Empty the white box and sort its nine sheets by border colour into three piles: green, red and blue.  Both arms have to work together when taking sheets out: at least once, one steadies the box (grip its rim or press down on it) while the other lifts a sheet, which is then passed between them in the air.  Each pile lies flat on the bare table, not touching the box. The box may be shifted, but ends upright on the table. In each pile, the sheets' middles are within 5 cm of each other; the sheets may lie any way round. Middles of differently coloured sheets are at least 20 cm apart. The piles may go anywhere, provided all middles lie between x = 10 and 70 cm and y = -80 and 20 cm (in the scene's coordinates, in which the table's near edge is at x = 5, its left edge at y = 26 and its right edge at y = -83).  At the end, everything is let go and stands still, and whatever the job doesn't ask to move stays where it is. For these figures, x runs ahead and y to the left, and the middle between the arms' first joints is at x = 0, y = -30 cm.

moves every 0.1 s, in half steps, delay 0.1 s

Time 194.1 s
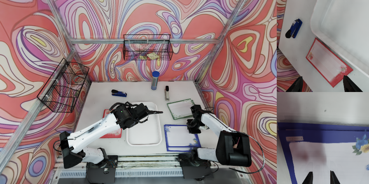C550 R593712329499600498503498400027 L483662336490581558547555431060

R499514497
R501520503
R501516507
R502514512
R502516512
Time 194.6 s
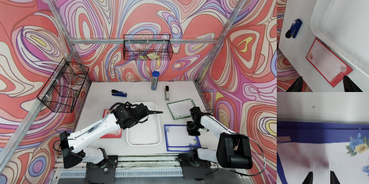C550 R592715326499600498501498400027 L483662336490581558547555431060

R502518510
R502520510
R502514512
R503508512
R502504510
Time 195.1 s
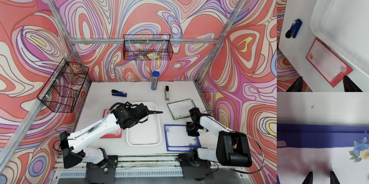C550 R592717326499600498501498400027 L483662336490581558547555431060

R503504508
R503504508
R503504508
R502504505
R502504505
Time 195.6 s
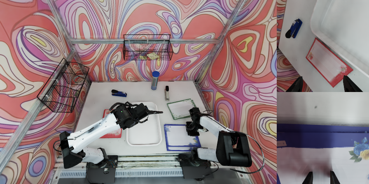C550 R592718327499600499501499400027 L483662336490581558547555431060

R503504503
R501504503
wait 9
R502506501
R502508501
R502508512
R502508520
R502506531
R502506538
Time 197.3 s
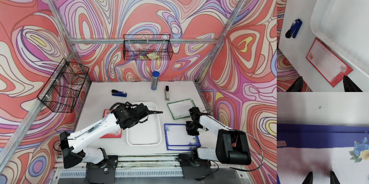C550 R592718329499600498501498400027 L483662336490581558547555431060

R502508527
R501508518
R500494511
R501480509
R501444509503500499513
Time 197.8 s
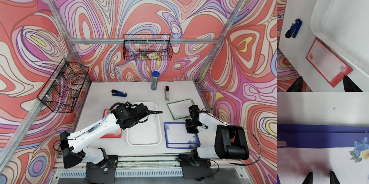C550 R593718332499600498501498400027 L483662336490581558547555431060

R500408511503500499513
R501368509503500499528
R498348499500500500521
R499354482494500500521
R499368467489500500511
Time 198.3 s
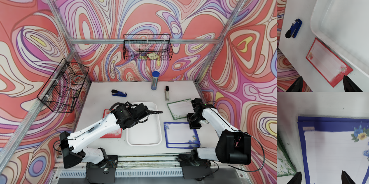C550 R593700338499600504501504400062 L483662336490581558547555431060

R497412460487500499506
R497448460489500500500
R498472464492498499500
R499478476
R498478484
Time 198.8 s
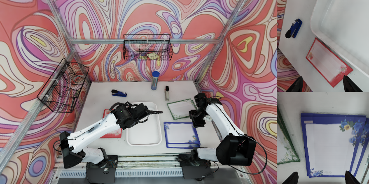C550 R593689335499600499500499400070 L483662336490581558547555431060

R498478488
R499480491
R502484496
R502492501
hold
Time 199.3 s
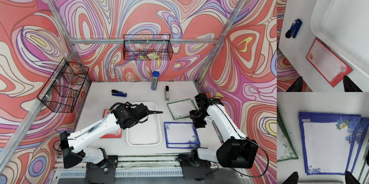C550 R592686333499600499501499400070 L483662336490581558547555431060

hold
hold
hold
hold
hold
